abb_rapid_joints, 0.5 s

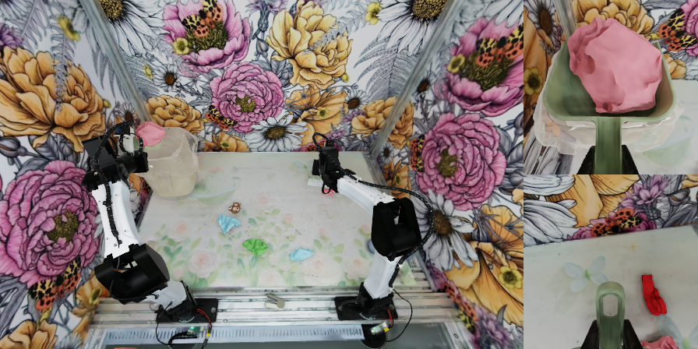R joints 15 107 80 -9 21 15, 525 -222 165, 81 -15 -56, -18 -98 1, 18. L joints 30 87 94 -40 24 14, 412 460 339, 86 3 -50, 4 -100 1, 19. Camera -125 56 884, 64 -1 -77, -1 -100 0
T_ROB_R: MoveAbsJ [15.1,107.5,79.9,-9.4,21.2,14.7], vmax, fine, tool0;
T_ROB_R: g_MoveTo 17.6;
T_ROB_L: MoveAbsJ [30.3,87.4,94.2,-40.0,24.0,13.9], vmax, fine, tool0;
T_ROB_L: g_MoveTo 19.0;

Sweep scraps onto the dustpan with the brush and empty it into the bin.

T_ROB_R: MoveAbsJ [4.1,126.2,106.6,-14.7,18.9,12.3], vmax, fine, tool0;
T_ROB_R: g_MoveTo 0.0;
T_ROB_L: MoveAbsJ [23.4,108.1,134.0,-76.9,17.2,-11.8], vmax, fine, tool0;
T_ROB_L: g_MoveTo 0.0;
